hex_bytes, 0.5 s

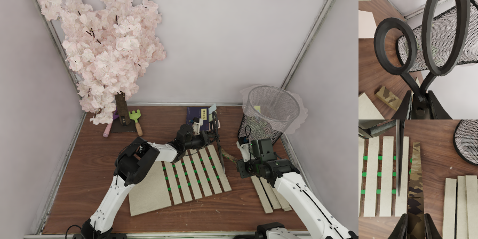R 274 750 411, -13 85 51, 97 0 26, 21. L 194 784 582, 93 14 35, 25 -93 -27, 22. Camera 888, 2 75 66, 100 -2 0

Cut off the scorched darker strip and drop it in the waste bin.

9A680E5867EF85F80DFFF8D67977988358A5783FFF
